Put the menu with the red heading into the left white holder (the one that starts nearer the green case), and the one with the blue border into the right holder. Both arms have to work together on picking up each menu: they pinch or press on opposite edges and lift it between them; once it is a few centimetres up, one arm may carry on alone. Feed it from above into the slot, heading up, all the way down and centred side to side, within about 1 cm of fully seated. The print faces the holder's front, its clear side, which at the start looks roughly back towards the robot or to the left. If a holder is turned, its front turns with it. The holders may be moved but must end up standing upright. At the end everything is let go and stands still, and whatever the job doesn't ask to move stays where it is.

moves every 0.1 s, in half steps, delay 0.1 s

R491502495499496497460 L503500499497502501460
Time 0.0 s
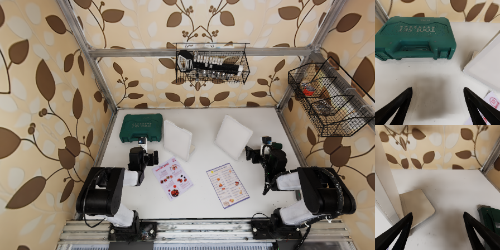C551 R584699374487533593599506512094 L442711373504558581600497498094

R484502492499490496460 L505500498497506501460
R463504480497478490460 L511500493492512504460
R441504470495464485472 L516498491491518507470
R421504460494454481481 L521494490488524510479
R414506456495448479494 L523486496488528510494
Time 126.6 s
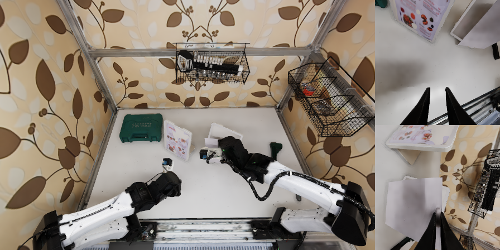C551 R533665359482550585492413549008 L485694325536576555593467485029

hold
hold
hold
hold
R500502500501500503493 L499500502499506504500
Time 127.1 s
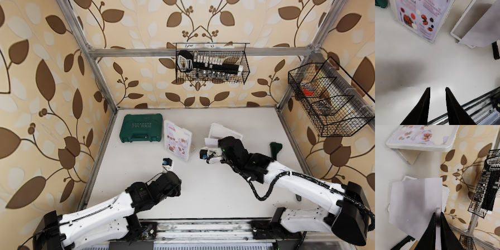C551 R533665359482550585492413549008 L485694325535576555593467485029

R500506500502500505493 L499502502500510506500
R499510497506500513493 L501504503499522515500
R496508499510500521493 L506504502498532523500
R490510492514498526493 L508502503497542526500
R483508488515498529493 L513494505499548527500
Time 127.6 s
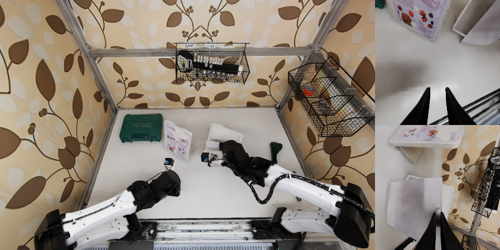C551 R535671357481548585495413548008 L484698325532581550595478476029

R476514472514498526493 L515488505499552525500
R470516459514498526493 L518488504497556525500
R469520446511498523493 L516492504497558525500
R473526441508502520493 L516492504496558522500
R477528441503504516493 L514492503498560518500
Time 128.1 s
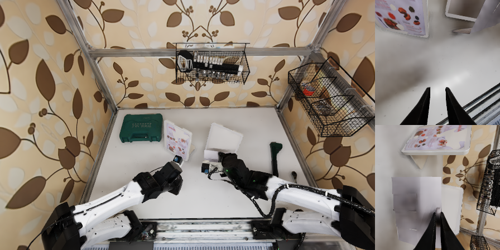C551 R532680348476544587501411545008 L485699327529587539587493451029

R479532441501506515493 L513492505496560516500
R488520462500506513493 L512488502497548509500
R490528462498506512493 L516488502497548508500
R489538455495506509493 L516488502495552507500
R487536461495504507493 L516488504496542505500
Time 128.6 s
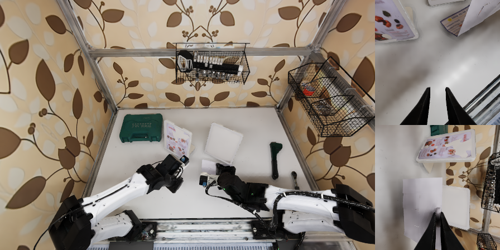C551 R530686338474543586506412546008 L485700329529591528571500429029

R488546457492504504493 L515488505497546503500
R493554455492506504493 L515488505495550502500
R491564443489504502493 L514488509496556501500
R491570437489504502493 L516488510494560498500
R495566443489506502493 L516488508496564494500
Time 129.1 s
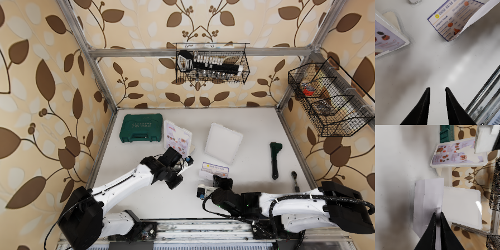C551 R526695328472547584507414551008 L485701331529594519553501415029

R498562448490508503493 L516486508495566492500
R502544467493508502493 L516484502496552492500
R502540471495508502493 L516484502498550489500
R501534473495506502493 L516484502497550486500
R501532475 L515486505497542486500
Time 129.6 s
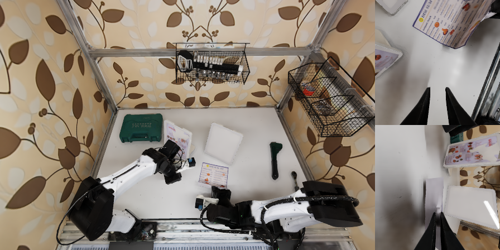C551 R525705319472552581510418556008 L486702334533594507523499403029

R502528477 L514484507497542486500
R501526481 L516482504497540484500
R501526481499502496493 L515482505498536482500
R502522484 L514484503497532484500
R500516487 L515482505496534482500
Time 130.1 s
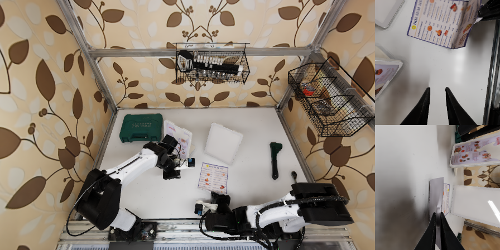C551 R525710315473554580511419558008 L486702337537593500504499400029

R498512489 L516482508497538480500
R497512490501502498493 L514482509497536478500
R498508493 L514482503497534478500
R498504495 L513480498497530480500
R497502497 L514480497495522483500
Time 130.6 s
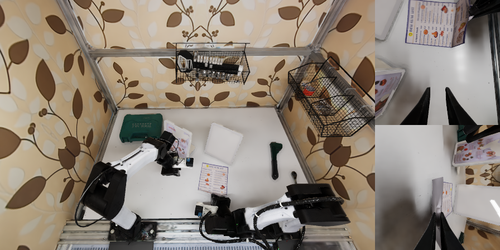C551 R525711314473554579513420559008 L486703339542591494486500401029

R497502497504498495493 L515480495495514485500
R497502497504498495493 L514482492494508487500
R497502497504498495493 L511482493494506487500
R497500497 L511482493493504489500
L510484495495504492500
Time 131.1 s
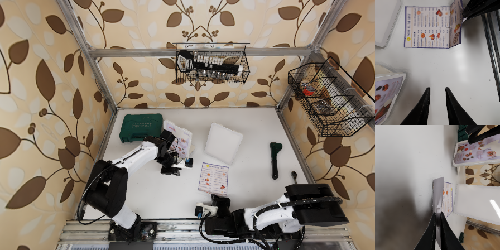C551 R525712314473554580512420559008 L487702339544589492481501402029

R498496499 L508490496496502494500
L504496495
hold
hold
hold
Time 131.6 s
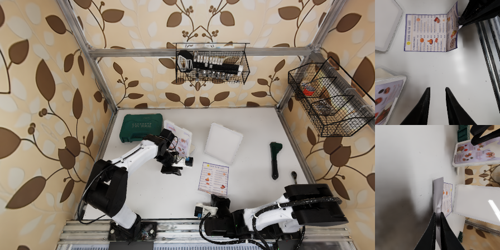C551 R525712314473554580511419558008 L488700339547588489479499402029

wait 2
R497500497 L505504504
R496502492498500499493 L511506504
R495502485496500501493 L527510508
R497504478493502502493 L542512513
R500506477493502502519 L557514514
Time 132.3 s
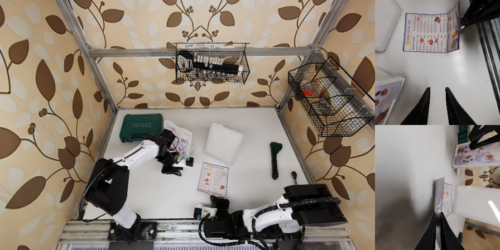C551 R523711312472554579510419558008 L490702339546588487479497402029

R501510479493502502519 L561514518
R505510487494504500515 L561514518506496502500
R506508494 L561514520506496502500
R505504493 L561514518508496503500
R505504493 L560514516508494503500
